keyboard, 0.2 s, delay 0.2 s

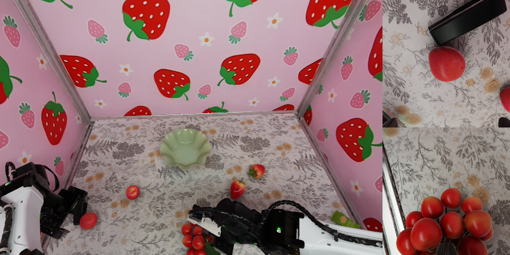R 34 650 172, -59 78 21, 33 0 94, 4. L -381 668 226, 5 99 11, 33 -12 94, 91. Camera 804, -1 75 67, 100 2 0

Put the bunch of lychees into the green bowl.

R> a6 r13 w52 e5 l1 x4
